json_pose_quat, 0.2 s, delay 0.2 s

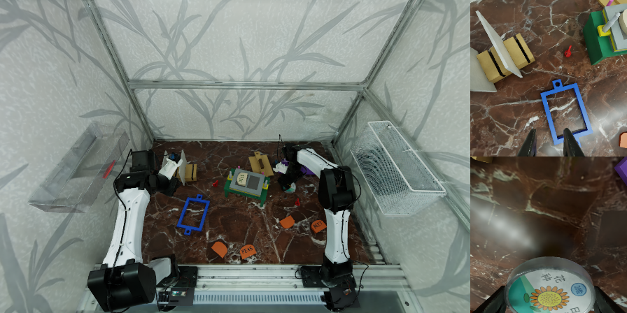R 400 -218 37, -7 -1 -100, 64 -77 -4, 77. L 288 294 232, 51 -25 -82, -44 -90 0, 25. Camera -115 62 886, 64 -1 -77, 0 -100 1
{"right": {"position": [0.400, -0.218, 0.037], "rotation": [0.006, -0.939, -0.341, 0.036], "gripper": 0.077}, "left": {"position": [0.288, 0.294, 0.232], "rotation": [0.068, 0.929, -0.217, 0.291], "gripper": 0.025}}

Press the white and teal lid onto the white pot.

{"right": {"position": [0.406, -0.219, 0.160], "rotation": [-0.003, -0.918, -0.396, -0.006], "gripper": 0.037}}
